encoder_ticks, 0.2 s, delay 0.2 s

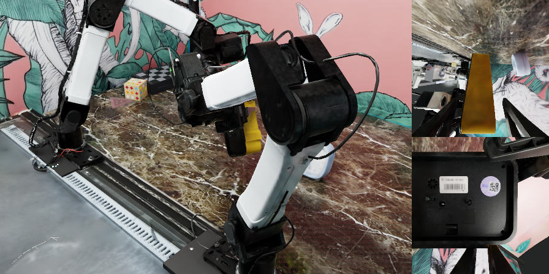R joints 71 70 38 -10 65 -82, 235 -94 189, 96 -2 -29, 26 51 82, 16. L joints -27 113 83 -53 62 -105, 268 -5 142, -38 -81 -46, 92 -37 -11, 71. Camera -406 -567 579, 62 59 -51, 69 -73 0
2852,2843,2480,1940,2791,1116,16,1745,3334,2994,1441,2754,856,71

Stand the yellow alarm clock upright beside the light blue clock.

2852,2844,2482,1939,2787,1118,0,1739,3312,2991,1461,2757,839,72
